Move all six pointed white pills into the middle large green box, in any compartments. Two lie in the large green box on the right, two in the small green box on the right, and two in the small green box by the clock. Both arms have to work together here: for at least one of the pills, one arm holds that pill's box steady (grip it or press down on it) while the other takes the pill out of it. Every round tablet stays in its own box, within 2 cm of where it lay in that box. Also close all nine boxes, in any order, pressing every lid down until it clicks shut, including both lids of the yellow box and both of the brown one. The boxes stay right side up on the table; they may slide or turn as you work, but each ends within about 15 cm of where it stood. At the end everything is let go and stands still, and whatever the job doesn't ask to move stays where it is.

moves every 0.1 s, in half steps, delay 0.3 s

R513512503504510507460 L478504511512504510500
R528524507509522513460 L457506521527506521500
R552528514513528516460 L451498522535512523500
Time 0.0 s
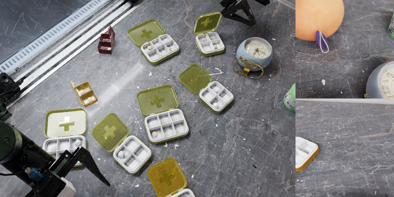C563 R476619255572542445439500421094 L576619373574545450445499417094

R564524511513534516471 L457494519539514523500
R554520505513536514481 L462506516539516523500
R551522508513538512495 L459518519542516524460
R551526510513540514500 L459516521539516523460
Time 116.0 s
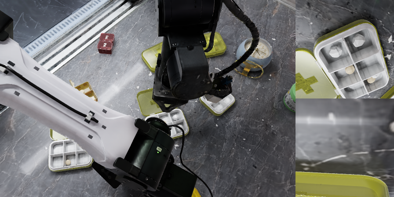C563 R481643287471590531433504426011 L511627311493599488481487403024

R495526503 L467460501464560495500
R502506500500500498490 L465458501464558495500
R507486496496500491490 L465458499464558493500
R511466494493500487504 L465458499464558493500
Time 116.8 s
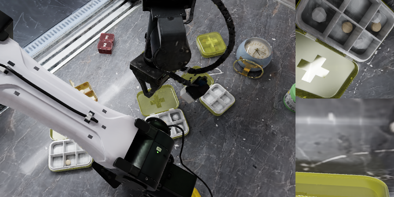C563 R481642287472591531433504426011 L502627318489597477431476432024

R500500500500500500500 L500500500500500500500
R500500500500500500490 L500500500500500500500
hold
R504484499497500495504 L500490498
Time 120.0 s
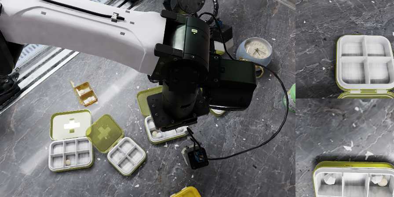C563 R515630298501600504404502472011 L541632335552560439424499435024

R494500501 L508486490493500495500
R494500501500500502490 L507490493493500495500
R494500501 L505490495495500497500
R494500501500500502504 L504496497
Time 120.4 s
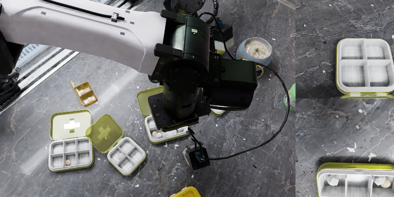C563 R515630298501600504404502472011 L541631335552558438424499435024

R494500501
R496500501
R496498501500500502490
hold
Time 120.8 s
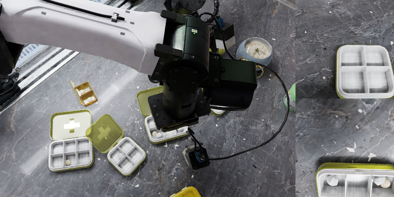C563 R515630298501600504404502472011 L542630334553556437424499435024

R498498500500500500504
hold
R502498500500500498490
hold
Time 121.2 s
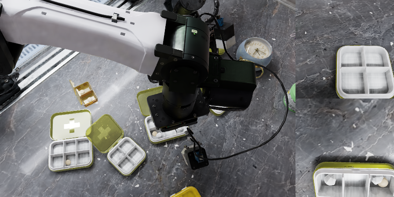C563 R514630298500600504404501472011 L542630334553556437424499435024

R502498500500500498504
R504496499
R504496499500500498490
R504496499
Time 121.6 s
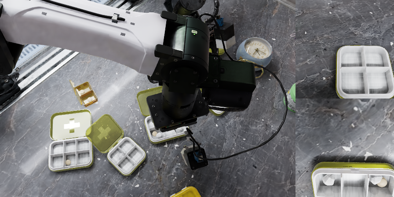C563 R514630298499600504404501472011 L542630334553556437424499435024

R504496499500500498504
R502506498500498502500 L498526509509498502500
R497518496501496504490 L496552519517498505500
R497518496501496504490 L494562522522498506500
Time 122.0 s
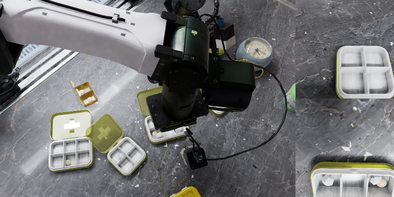C563 R514631298499600504404501472011 L542630334553556437424499435024

R497516496501496504504 L492558522520498506500
R493534497502498510500 L495538515513500505500
R489552498503498514490 L496522509507500503500
R485566499504498518490 L495514507
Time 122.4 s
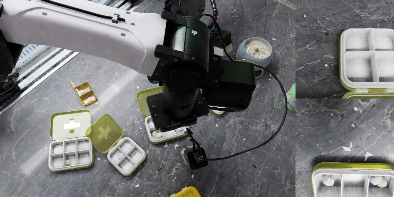C563 R514631298500600504404501472011 L542638337552563442424503435024

R484574499504498520504 L497514507
R484566499504498518500 L497512505
R485556499503498516500 L497508505
R489538498502498510490 L497508505505500503476
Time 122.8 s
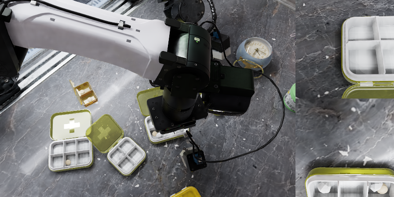C563 R513636298495600505404497472011 L542639337552563443424504435024

R491526498504498507490 L497510505505500503476
R493520497503498505514 L497510505505500503491
R491520498503498505507 L497508505
R491520498501498506500 L497508505
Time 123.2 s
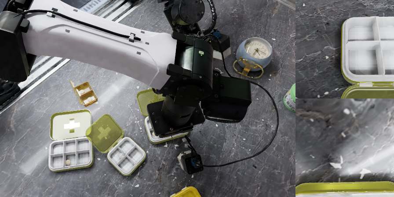C563 R512640298492600505404494472011 L542639337552563443424504435001

R492520500501498506500 L497508505
R491520498503498505500 L497508505
R491520498503498505500 L495508505
R492518500503498505500 L495508505
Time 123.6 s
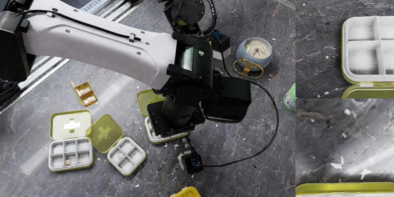C563 R512640298492600505404494472018 L542639337552564443424504435001

R496508501 L497508507
R498500502502498502500 L495508507
R500482502502500498500 L491506516517500511499
R504464501500500492500 L486504523531500520499
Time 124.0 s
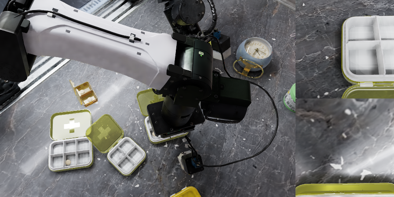C563 R512640298492600505405494471018 L542639337552564443424504435001

R508444500500500488500 L485498526543502530499
R510426500498500482500 L486494523546502535499
R499426484497488474520 L488494521546500537499
R487430468495478466520 L486492519545500538499
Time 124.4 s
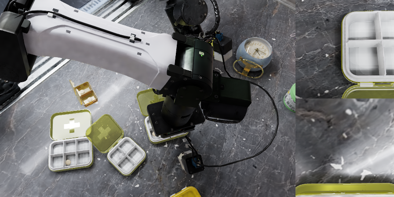C563 R512640298492600505405494471018 L541638337548572450424506435001

R466442456493468465511 L485492517541500539499
R464450446490462463500 L487496517540500537499
R483458459491466467500 L487498515530500528499
R484460462492464469500 L486496513528500529499
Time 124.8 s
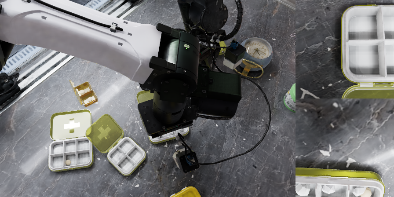C563 R506635296497600504407499463037 L542636337534588468423506436001

R478462462490460469500 L487490509530500528499
R477466470492466473500 L494488499523500524499
R472460463490466473500 L494488501523500524499
R472462461490462471500 L493488506526502525499
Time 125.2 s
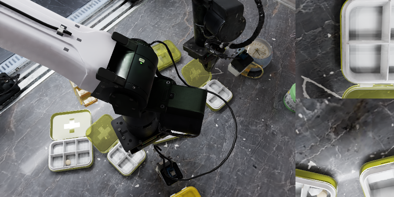C563 R497634290504600501415505448038 L541636339520597485423506437001

R471466467491466475500 L496488501523502522499
R469478468492468479500 L496486499526502525499
R471490467492470479500 L495484503531502530499
R483492479494478483500 L499484496533502532499
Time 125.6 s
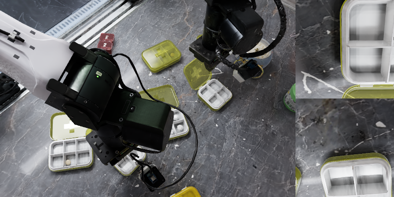C563 R487633284509600500423507436038 L542635337509600498423506436001

R501482485494486483500 L499486496535502534499
R525470493494490481500 L496490501531504530499
R526468497496494482500 L495492503528504527499
R520470500499496486500 L488492513520504520499
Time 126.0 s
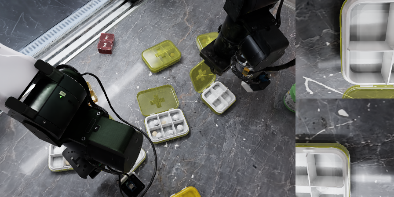C563 R480635280510599499430507429038 L544634334497599512423505436001

R518472500499498486500 L486490513513504514499
R516474499500498488500 L485492515506504509499
R514482499498500492500 L491492508501502506499
R506494499 L496494499498502502515
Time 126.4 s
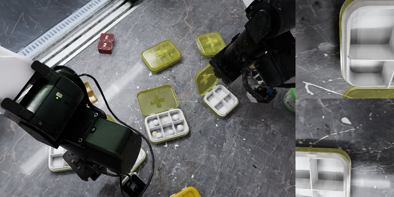C563 R481634280514599499432509427038 L544635334487596523422505437001

R504498499 L496496499498502502515
L498496498498502502511
L499496496
L499496496
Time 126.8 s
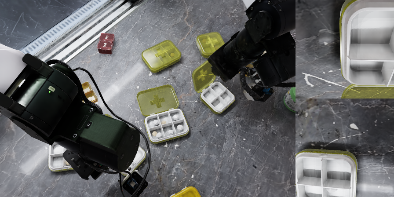C563 R483632280518598498433511427038 L543634335486596525422505438014

L501496496
L506486491493500495500
L511476485488500492500
L513458483483500489500
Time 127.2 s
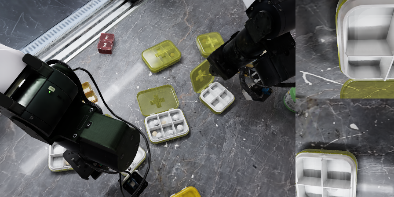C563 R483631280518598498433511427038 L543634335485596525421504438014

L516442480479500486500
L513426483478500484500
L510422490479500486500
L504414489474500483500
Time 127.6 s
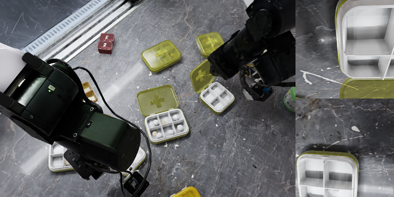C563 R483631280518598498433511427038 L543632334486597522421503438014

L497408486469500480500
L496428489474500483500
L493438485468500476500
L487450484463498469500
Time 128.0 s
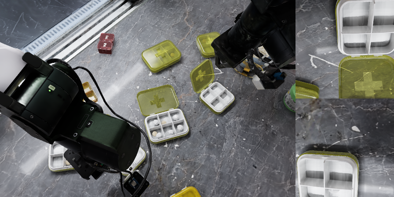C563 R483631280518598498433511427038 L544619333492599511421500438014

L477462488459496461492
L480458480450494453492
L485466475445492450500
L490476469442490449500
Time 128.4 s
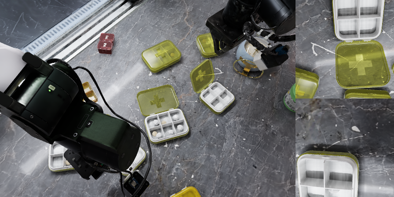C563 R483631280518598498433511427038 L539611336500600500420500439010

L489500466443488452500
L488516464442488455500
L497536464454488466500
L509542463465488479500
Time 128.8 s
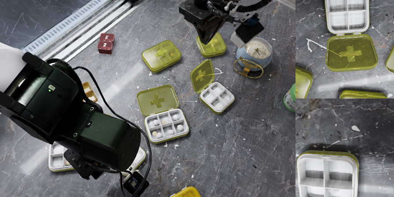C563 R483631280518598498433511427038 L532610339519596481420504440004

L516538460472490485500
L516536466478490490500
L513526473482492491500
L512526477486492493500
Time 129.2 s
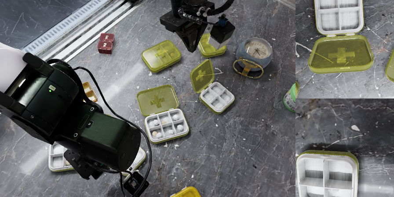C563 R483631280518598498433511427038 L528619339528592471421505439004

L510524482488494492500
L509526484490494492500
L508526488493494493500
L507520486493494493500
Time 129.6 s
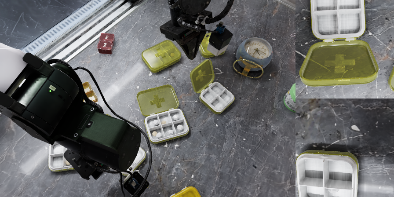C563 R483631280518598498433511427038 L528624339529591469421504438004

L509518486493494493500
L508518488493494493500
L508518490493494493500
L506516491493494493500
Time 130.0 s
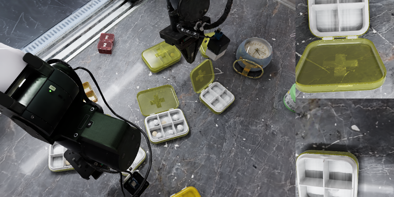C563 R483631280518598498433511427038 L528628339529591470422504438004

L508510488493494493500
L507504486490496492500
L507502486490496492500
L508502488493496493500
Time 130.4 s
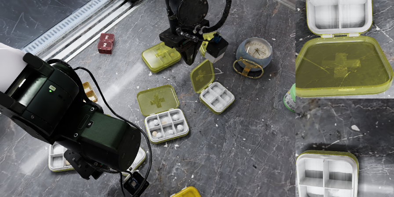C563 R483631280518598498433511427038 L528630340528591471422505438004

L508500488493496493500
L507500486493496493500
L506500489493496493500
L504500491495496495500
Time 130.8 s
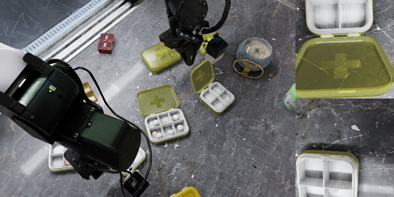C563 R483631280518598498433511427038 L528630339529591470422505438004

L505500495
L504500497
hold
hold
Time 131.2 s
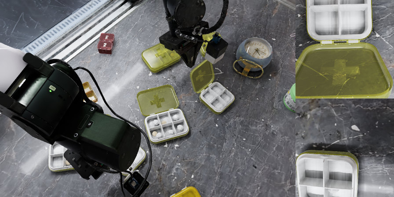C563 R483631280518598498433511427038 L529630338532589468423505436004

hold
hold
R498520502505500503500 L504516499500498502500
R497538507508498509500 L507532496500494502500
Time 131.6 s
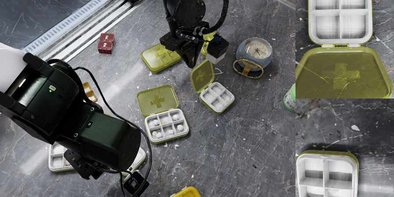C563 R483631280518598498433511427038 L529630338533589468424505436004

R493550507509498513500 L513528491
R491550508509500513500 L515510485
R495536505506500509500 L525476472
R497528505505500505500 L533452461
R498514502 L537440452
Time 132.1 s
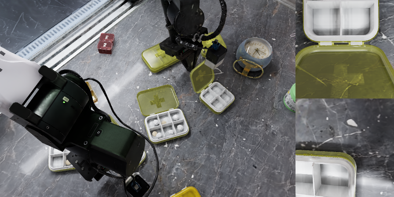C563 R481639281510599502432508427038 L529636338532590471424506435004

R502502502 L534444458
R504498501 L534468465504504501500
L534486466507506503500
R511498506505498493500 L540504457507506503500
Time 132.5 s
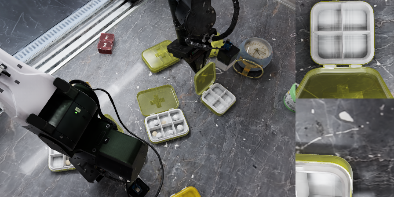C563 R480642282507600503432507427038 L535628331535588467426504432004

R518498510508498490500 L547510450505506505500
R517498511508498490500 L550522443501506504500
R514498507507498493500 L549530441501506504500
R509500504503500495500 L530522459498508502500
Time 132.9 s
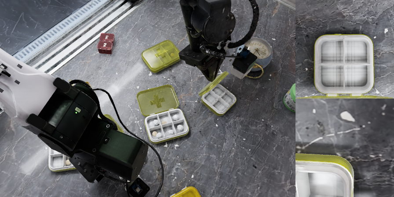C563 R481642282508600505432509427038 L542628324535589470427506432004

R503510504504500499500 L519530465496508503500
R499520504505500503500 L513544473495508503500
R499518504 L510542478496506503500
R500512502 L507528484498506502500
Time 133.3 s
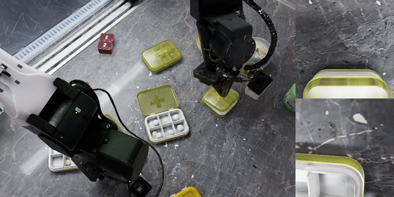C563 R482642283510599506432512427038 L548633318535589471427506432004

R496512503 L502526498503504505500
R496512503 L498526502506504507500
R496510503502500502486 L499500504506504507500
R496510503502500502486 L499474504506504507500
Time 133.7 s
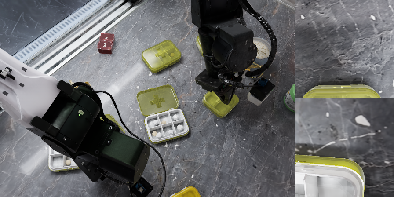C563 R483643283510599508432512427038 L549635315536587467426505433004

R494510501500500502492 L498458509506504507500
R494506499 L497444505503504504500
R496500499 L498448500
R496500499 L500452498
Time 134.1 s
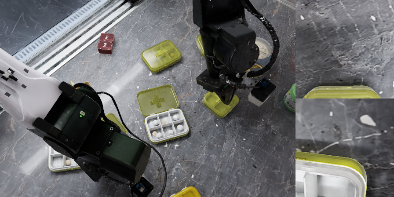C563 R483644284509599509433513427024 L549635315534589469426505433004

R501484496497500495506 L501454496
R507468494494500489506 L502452491494504499500
R511450492493500485500 L502452489492504500500
R514432491490500482500 L504456489491502498500
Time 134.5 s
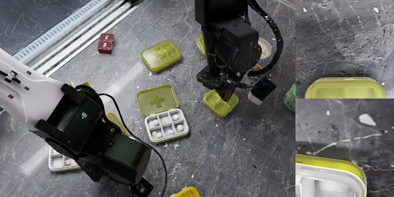C563 R483644284509599509433513427026 L549635317533590472426506433004

R518424488489500478500 L503470493494502499500
R516428491490500480500 L502488498
R513442491492500483500
R507460493484502493479 L498508502
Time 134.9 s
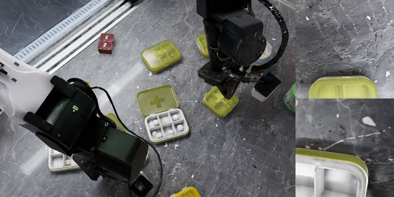C563 R484638283516598506434515427029 L549628315533589468425504434004

R504470489473506499479 L500506502
R505474495465508501489 L500506500
R507472503465508501500 L500506500
R506474499473508497500 L500506500
